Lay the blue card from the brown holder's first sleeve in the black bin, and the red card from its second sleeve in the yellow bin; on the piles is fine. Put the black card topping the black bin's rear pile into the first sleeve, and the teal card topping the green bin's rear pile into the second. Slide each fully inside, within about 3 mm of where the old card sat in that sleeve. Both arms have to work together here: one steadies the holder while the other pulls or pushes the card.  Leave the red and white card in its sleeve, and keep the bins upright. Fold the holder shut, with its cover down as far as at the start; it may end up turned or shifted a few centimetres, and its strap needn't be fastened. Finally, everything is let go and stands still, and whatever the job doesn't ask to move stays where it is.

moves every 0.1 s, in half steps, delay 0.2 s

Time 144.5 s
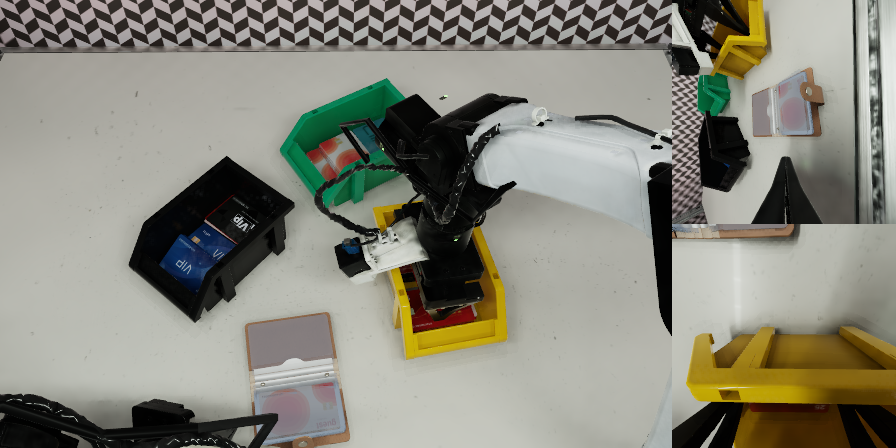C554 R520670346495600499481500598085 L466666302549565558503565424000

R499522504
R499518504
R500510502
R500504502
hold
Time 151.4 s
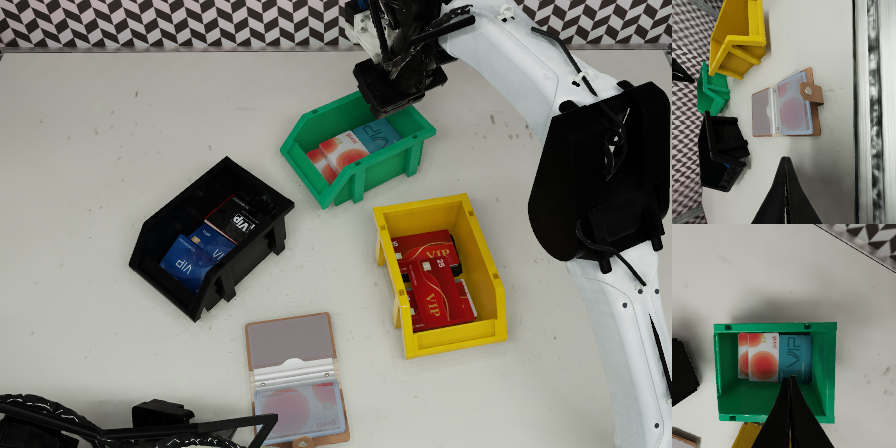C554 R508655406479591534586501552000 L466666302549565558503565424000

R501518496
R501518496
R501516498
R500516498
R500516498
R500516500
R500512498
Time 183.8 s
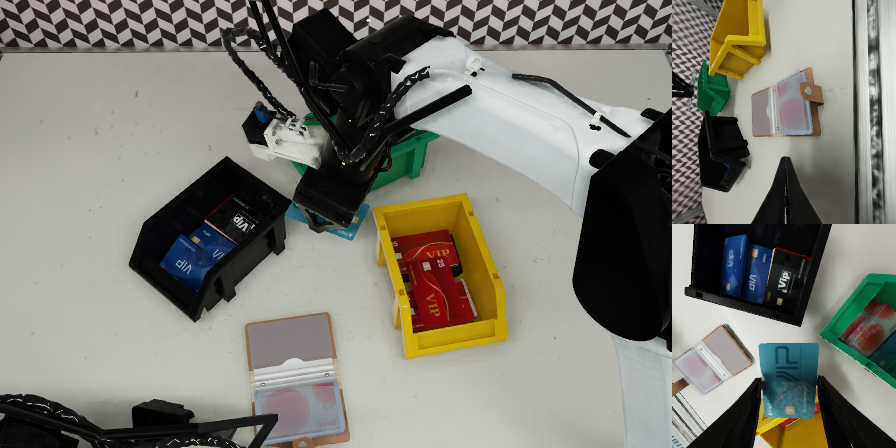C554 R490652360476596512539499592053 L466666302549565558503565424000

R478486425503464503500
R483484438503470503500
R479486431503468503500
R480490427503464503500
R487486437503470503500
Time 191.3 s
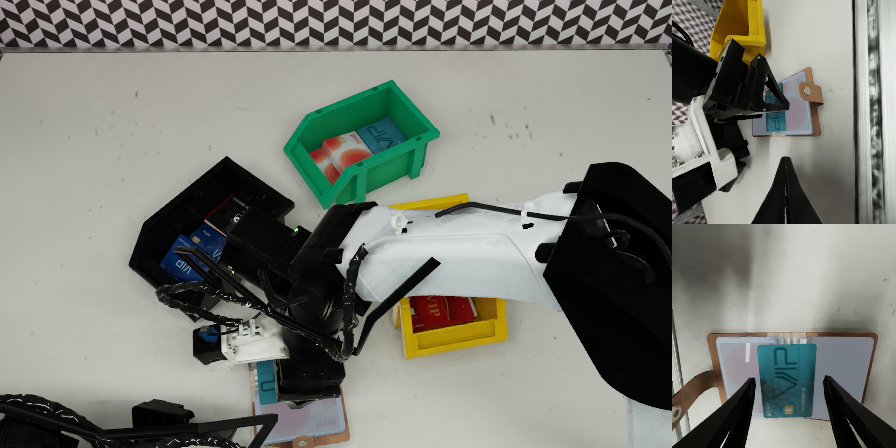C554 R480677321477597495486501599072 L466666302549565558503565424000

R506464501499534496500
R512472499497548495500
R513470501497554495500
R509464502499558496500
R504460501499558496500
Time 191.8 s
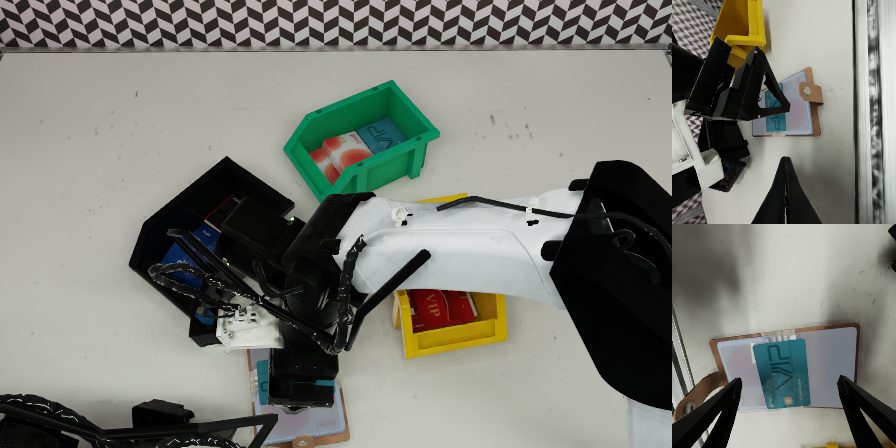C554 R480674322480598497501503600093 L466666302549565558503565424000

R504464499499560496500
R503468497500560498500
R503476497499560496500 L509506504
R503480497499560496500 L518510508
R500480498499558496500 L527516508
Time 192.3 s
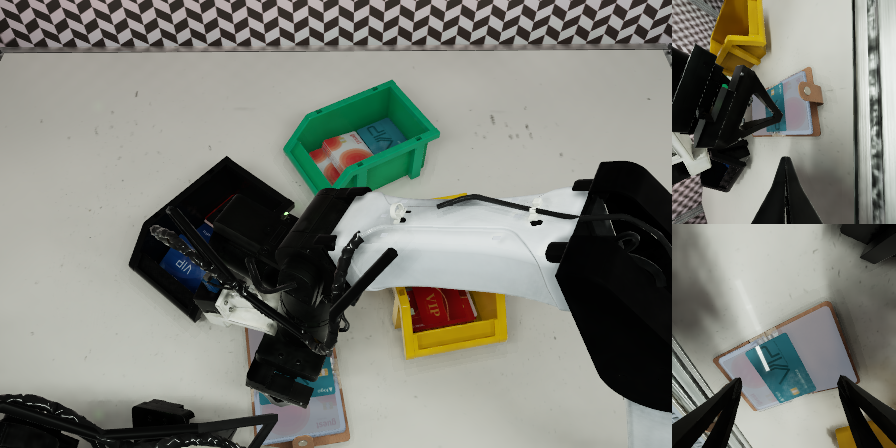C554 R481672323483599501535505594093 L466666302549565558503565424000

R501486498499558494500 L531518509
R503492497498560492500 L534516506
R505500497498560490500 L534516506
R507506494497560488500 L530514505499502494500
R509506494497560488500 L523514503499502494500
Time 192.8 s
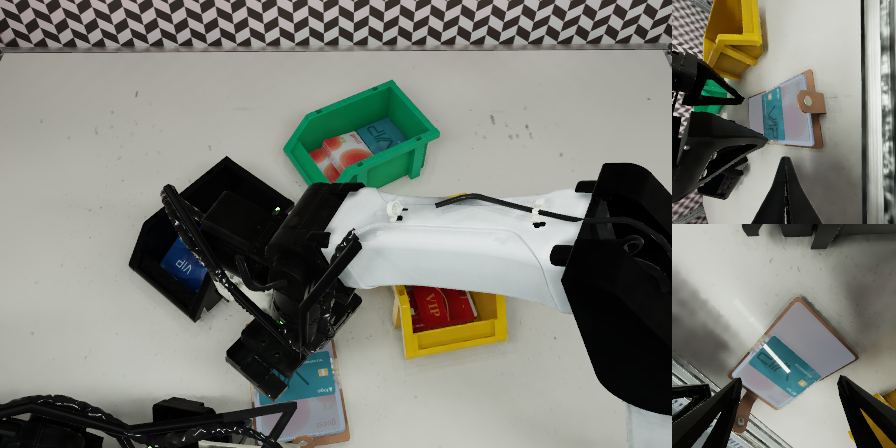C554 R480669323486599504565506576093 L470669304547566559502566425000

R507504496498560490500 L519512502499502494500
R507502496498560490500 L515514501
R508508498498558490500 L511518503
R507514496497558488500 L509518502
R509520494497558488500 L507518502
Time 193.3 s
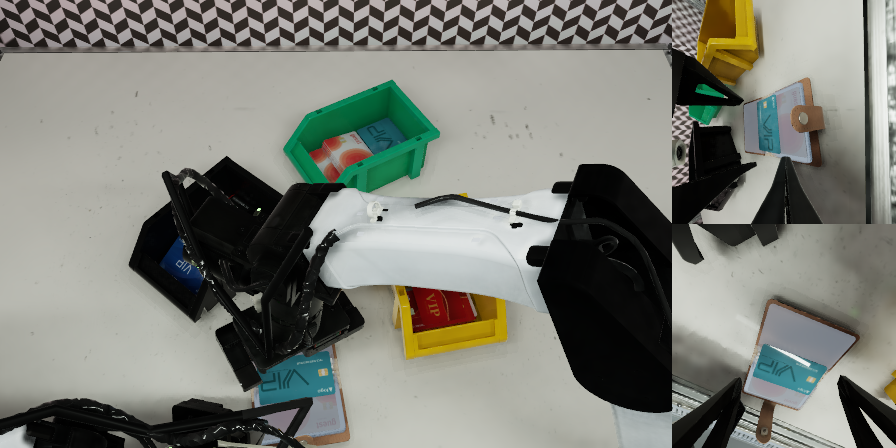C554 R479670324492600505587505548093 L473672305547566558502566425000

R509520494499552488500 L506516501
R509516494500542490500 L504514499
R509508496502528491500 L504516499
R507502496502516493500 L501518498
R507500496502508493500 L501520498
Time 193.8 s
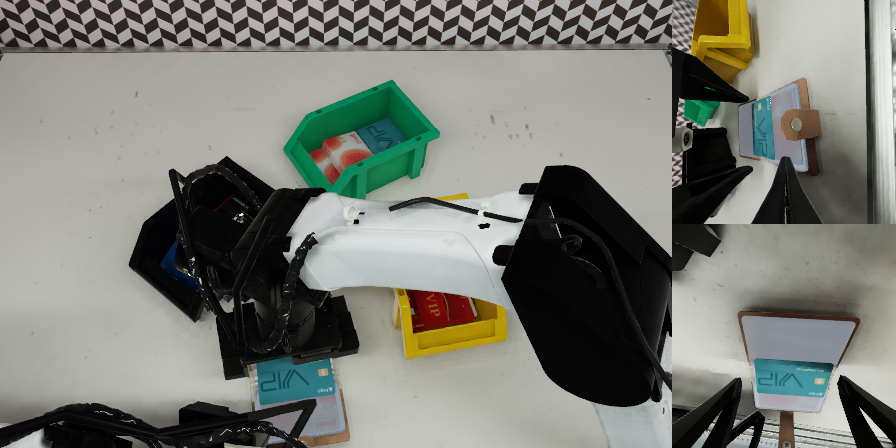C554 R480674324497600503598502520093 L474675305548566558502566425000

R507500496502504493500 L501520498
R509502496502502493500 L503514497
R511502495502502493500 L500512498
R509502496503500495500 L495512497
R507502496 L493512498
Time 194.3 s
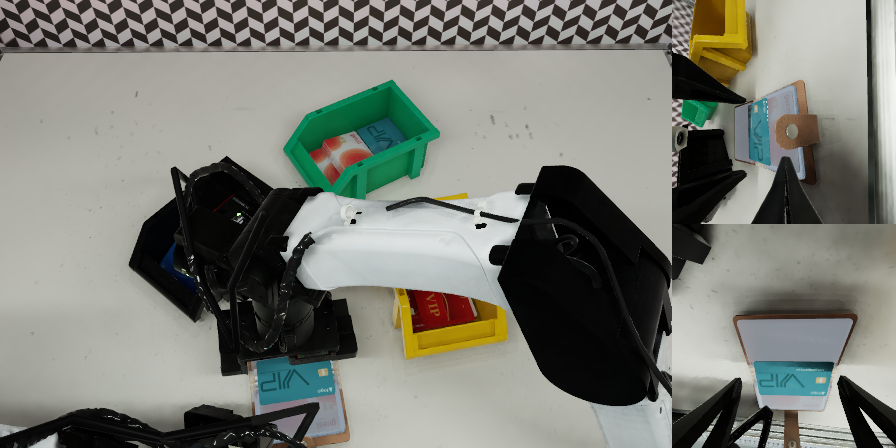C554 R480674324498600503599502514093 L475677305548565559503566425000

R506502499 L493512496
R506502499 L493512498
R506502499 L493512498
R505502497 L493512498
R503502497 L493512496
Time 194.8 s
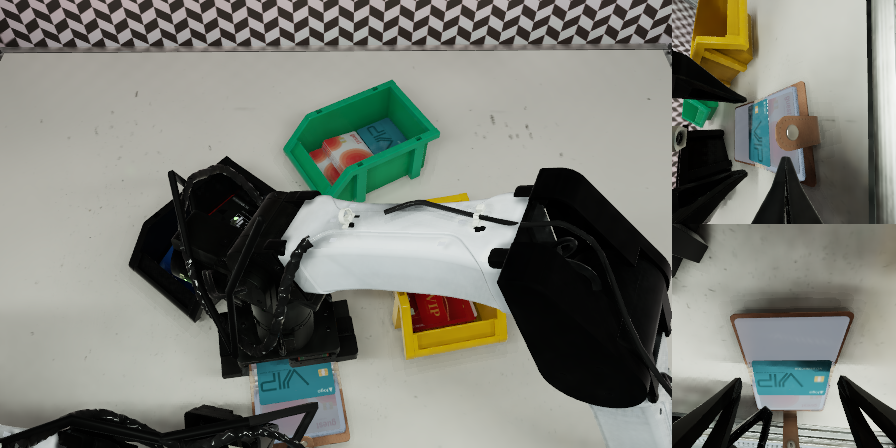C554 R480674323499600505599500514093 L476677305549564559504566425000

L491510496
L491510496497502505500
L491510498497502505500
L491510498497502505500
L491510496498502507500
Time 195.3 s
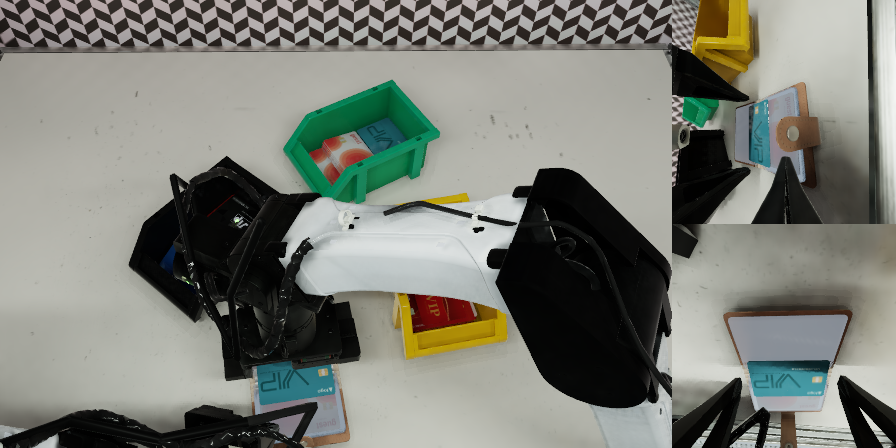C554 R481675323500600504599499514093 L476677305549564559505566425000

R498496500 L491510496498502507500
R498496500 L491510498498502507500
R498496500 L493510498497502505500
R498496500 L493510498
L493508498
R498496500 L493508498
R498496500 L493508498
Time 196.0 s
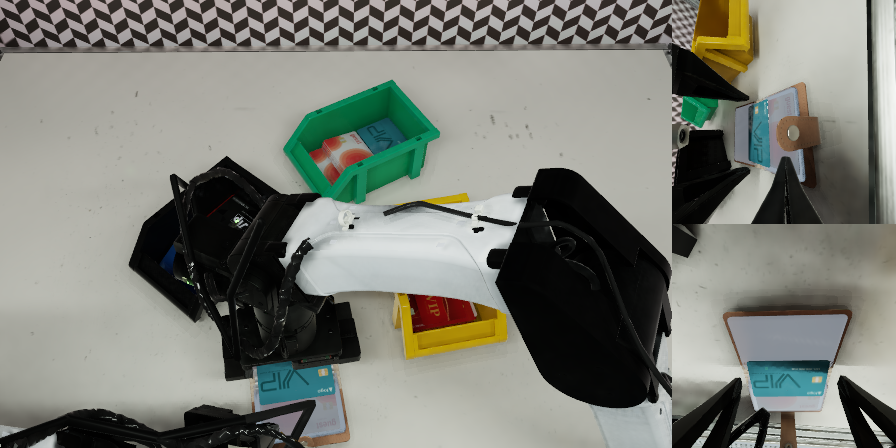C554 R481675323500600504599499514093 L476677305550564559505565425000

R498496500 L493508498
L493508498
L493508498
L493508498
R498502500 L493508498
R496508501 L493510498
R496512501 L493508498
R496516499 L493508498
R498518499 L493508498
R498518499 L493508498
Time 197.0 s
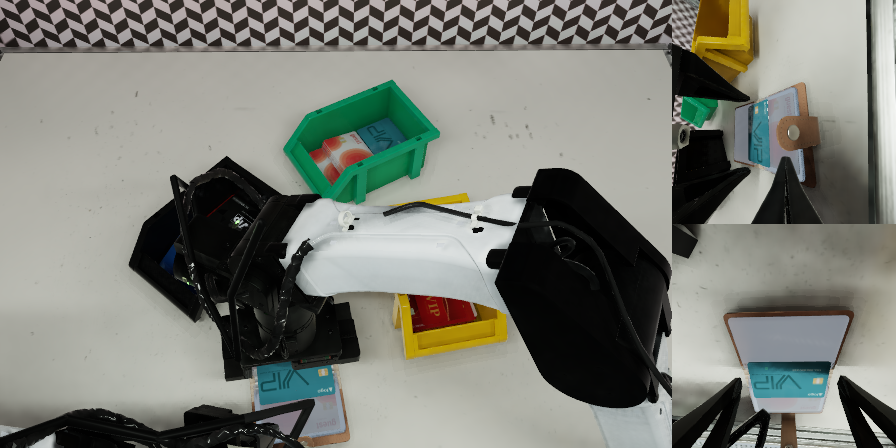C554 R481675323500600504599499514093 L476677305550564558505565424000

R498518500 L493508498
R498520500 L493508498
R500518500 L493508498
R500516498 L493508498
R500514500 L493508498
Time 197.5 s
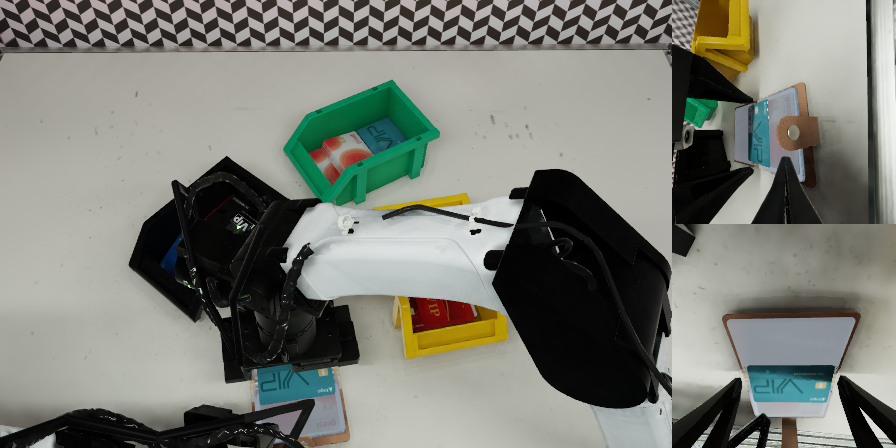C554 R480676323499600505599500515093 L476677305550564558505565424000

R500514500 L493508498
R500514500 L493508498
R500514498 L493508498
R501514498 L493508498
R501514498 L493508498
R503514497 L493508498
R501512498 L493508498
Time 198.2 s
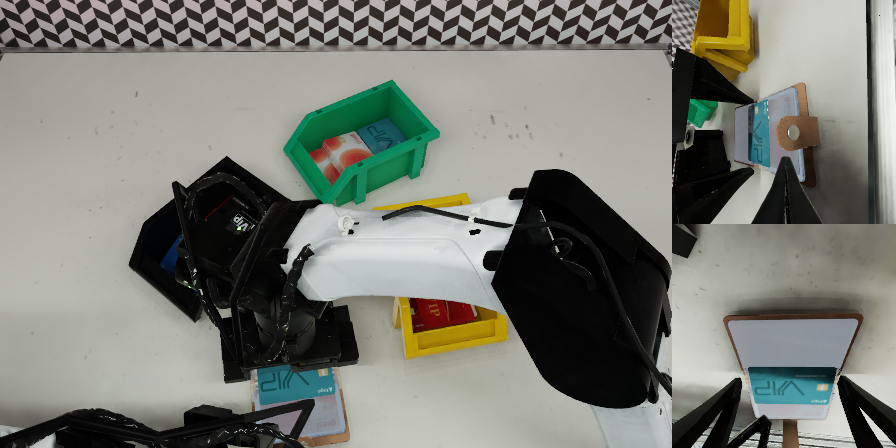C554 R480677323498600505599501515093 L476677305550564558505565424000

R501508498 L493508498
L493508498
L493508498
L493508498
R500498500500502500486 L493508498
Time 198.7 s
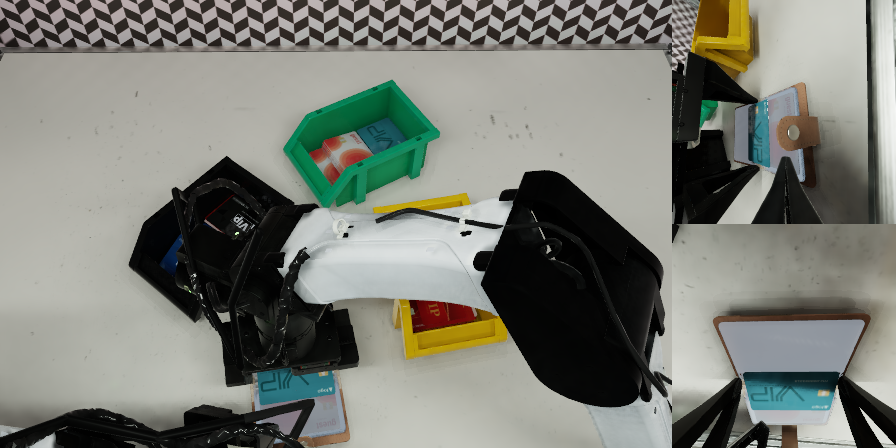C554 R480678323500600505599499515093 L476677305550564558505565424000

R500498500500502500486 L493508498
R500498500500502500491 L493508498
R500498500500500500495 L493508498
R500498500500500500495 L493508498
R500498500500500500495 L493508498
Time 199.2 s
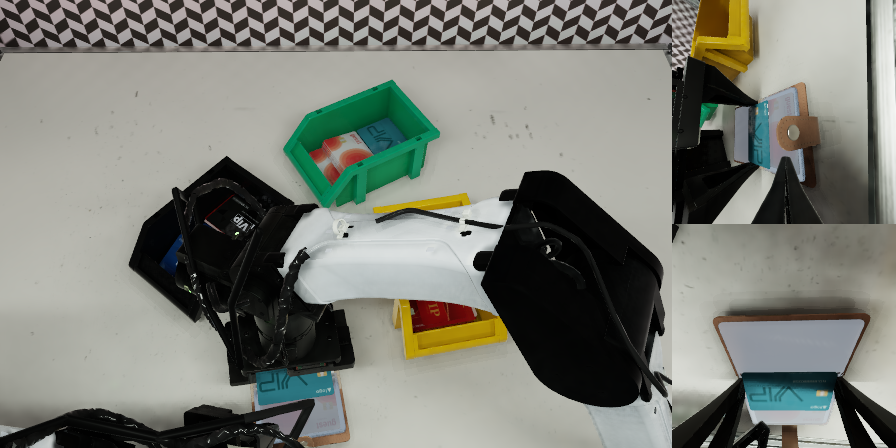C554 R480678323500600505599499514085 L476677305550564558505565424000

R500498500500500500505 L493508498
L493508498
L493508498
L493508498
L493508498
L493510498
L493508498
L493508498
L493508498
L493508498
R500494502506500501500 L493508498
R502490501511500503500 L493508498
R500488510517498504500 L493508498
R500486516520494505500 L493508498
R498484525522492505500 L493508498
R499482529522490505500 L493508498
R499482529520492505500 L493508498
R498484533520492505500 L493508498
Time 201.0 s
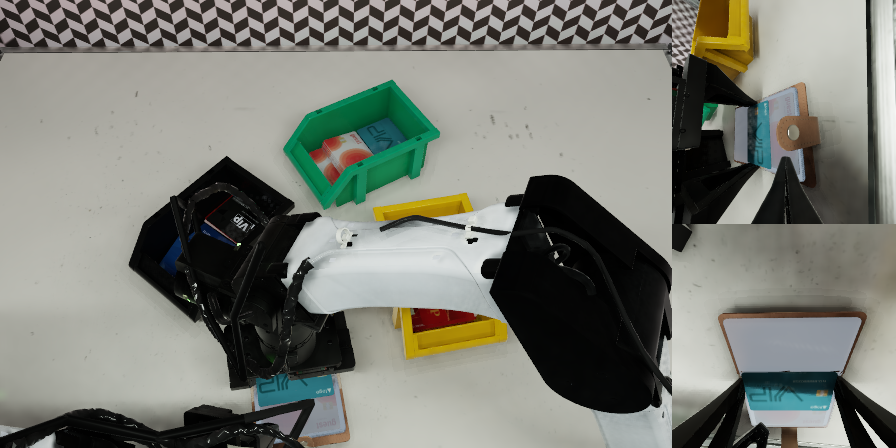C554 R480678323499599510599499516085 L476677305550564558505565424000

R498484535520492505500 L493508498
R497486538520490505500 L493508498
R497486540520490505500 L493508498
R498488535518494506500 L493508498
R501488531515496504500 L493508498
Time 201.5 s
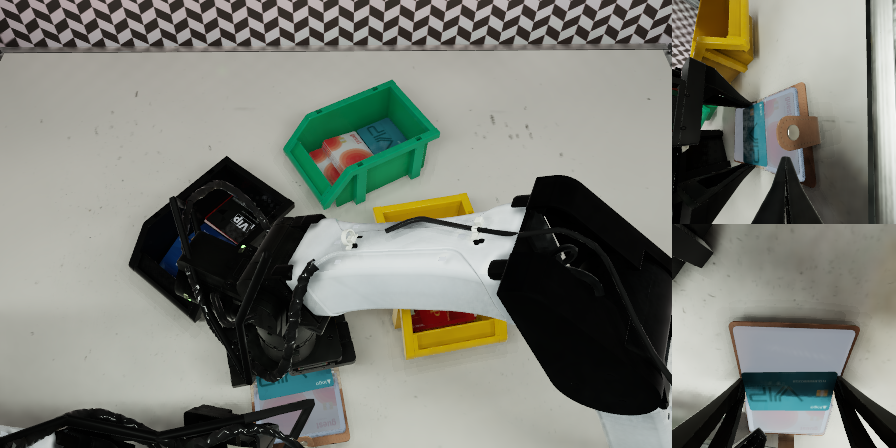C554 R480677325497599515598499520085 L476677305550564558505565424000

R500488527513498503500 L493508498
R502488524513498503500 L493508498
R502490524513498503500 L493508498
R502490524513498503500 L493508498
R503490520509500502500 L493508498
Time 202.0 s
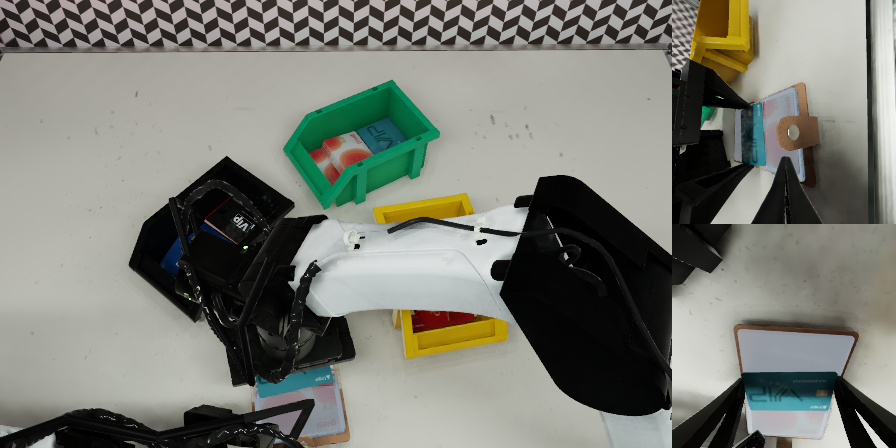C554 R480677326496598518597500523085 L476677305550564558505565424000

R501492514507500502500 L493508498
R499492506 L493508498
R498492499 L493508498
R495492497 L493508498
R497494495 L493508498
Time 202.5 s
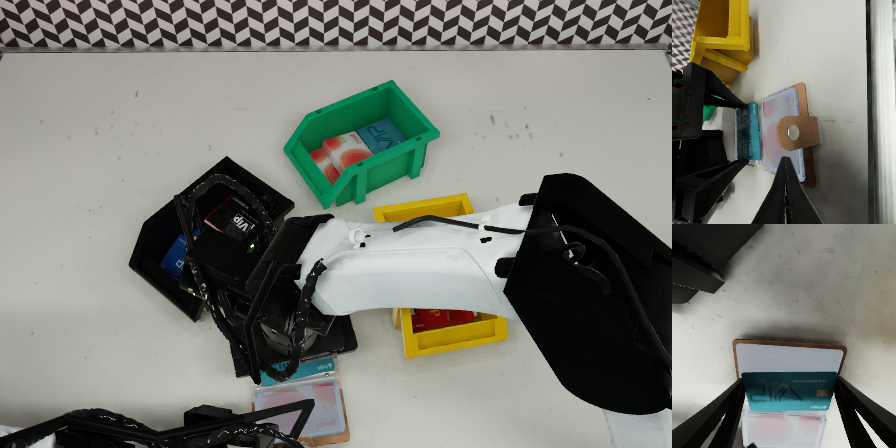C554 R480677330496597523597499523085 L476677305550564558505565424000

R499498496 L493508498
R499500496 L493508498
L493508498
R499500496 L493508498
L493508498
L493508498
L493508498
R499502494 L493508498
R500502492 L493508498
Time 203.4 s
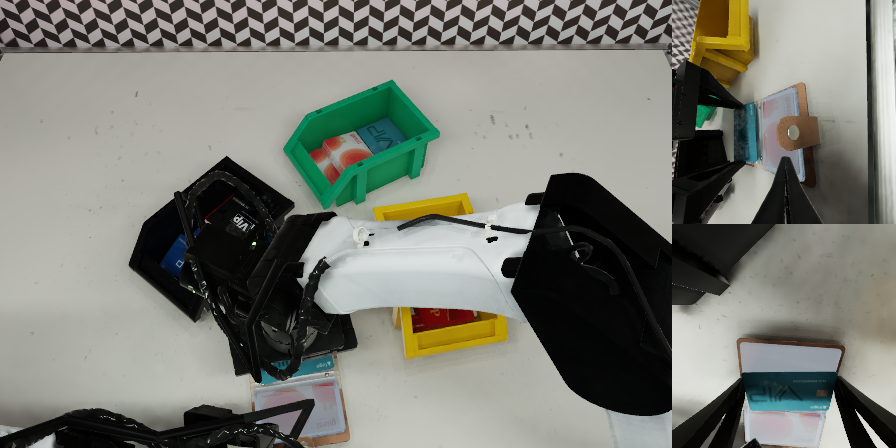C554 R480676330495597524597500523085 L476677305550564558505565424000

R500502490 L493508498
R502502489 L493508498
R499504488 L493508498
R499506486 L493508498
R497504486 L493508498
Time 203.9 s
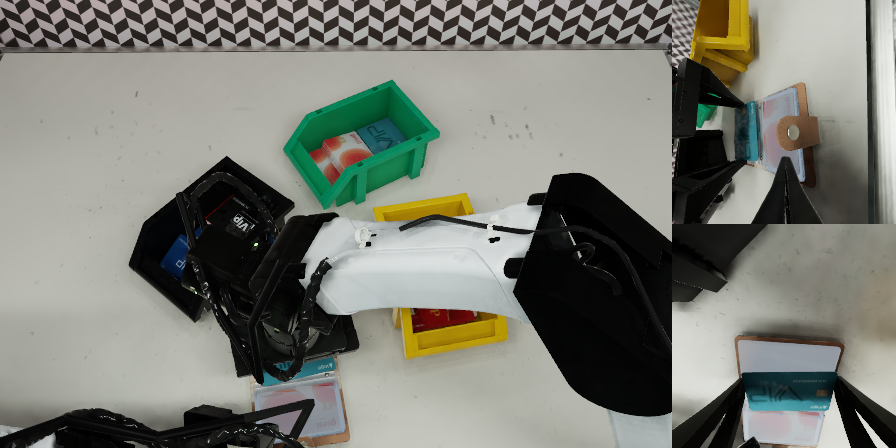C554 R480676329495597523597500523085 L476677305550564558505565424000

R498502490 L493508498
R496500493 L493508498
R497500495 L493508498
R497502495 L493508498
R497502495 L493508498
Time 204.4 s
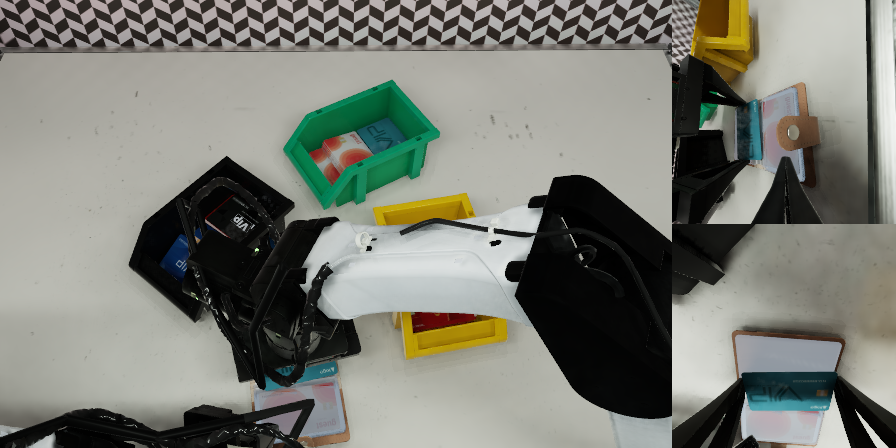C554 R481676328495597523597499524085 L476677305550564558505565424000

R499502496 L493508498
L493508498
L493508498
L493508498
L493508498
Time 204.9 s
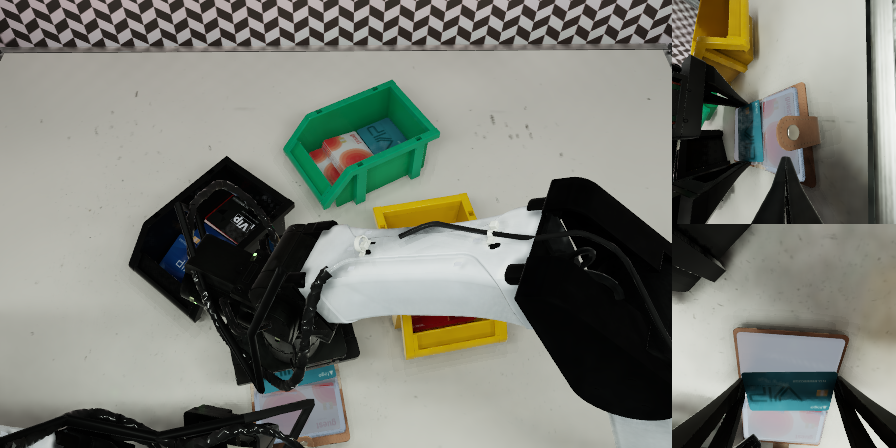C554 R480677327495597523597500523085 L476677305550564558505565424000

R500502500 L493508498
R500502502 L493508498
R500504502 L493508498
R500506500 L493508498
R500506500 L493508498
R500504500 L493508498
R502504500 L493508498
R502504500 L493508498
R502504500 L493508498
R502504500 L493508498
R502504500 L493508498
R502504500 L493508498
L493508498
L493508498
L493508498
L493508498
L493508498
L493508498
L493508498
L493508498
L493508498
L493508498
L493508498
R501502498 L493508498
R502502493 L493508498
R502502491498500499500 L493508498
R501502487 L493508498
R501502485 L493508498
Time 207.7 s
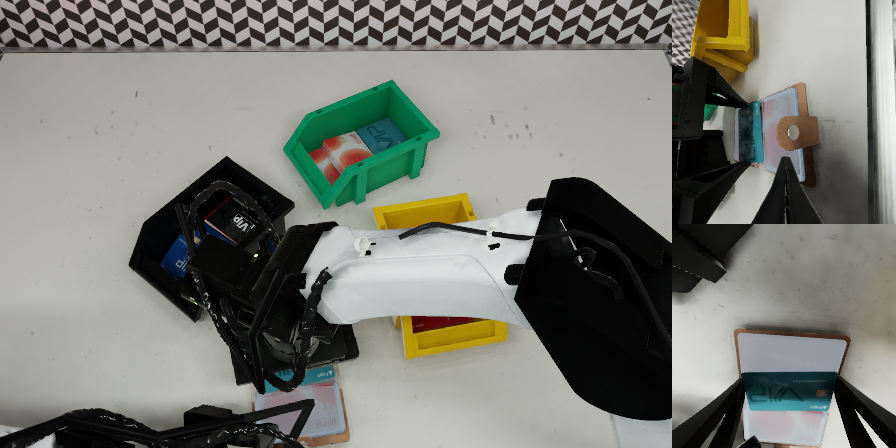C554 R480677327494597523597500523085 L476677305550564558505565424000

R502502483 L493508498
R502502483 L493508498
R502502483 L493508498
R503502485 L493508498
R503504485 L493508498
